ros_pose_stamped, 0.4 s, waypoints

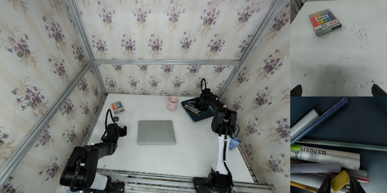R 547 -403 32, 37 -1 -93, -49 -85 -18, 27. L 376 270 76, 86 0 -51, -4 -100 -7, 95. Camera -91 62 862, 70 0 -71, -3 -100 -3
right_pose: {position: {x: 0.5470, y: -0.4029, z: 0.0322}, orientation: {x: -0.945, y: 0.267, z: -0.180, w: 0.046}}
right_gripper: {position: 0.0267}
left_pose: {position: {x: 0.3757, y: 0.2698, z: 0.0761}, orientation: {x: -0.869, y: 0.032, z: -0.493, w: 0.020}}
left_gripper: {position: 0.0946}

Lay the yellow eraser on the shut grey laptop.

right_pose: {position: {x: 0.5369, y: -0.4018, z: 0.0765}, orientation: {x: -0.946, y: 0.267, z: -0.179, w: 0.046}}
right_gripper: {position: 0.0249}
left_pose: {position: {x: 0.3758, y: 0.2698, z: 0.0762}, orientation: {x: -0.869, y: 0.031, z: -0.494, w: 0.020}}
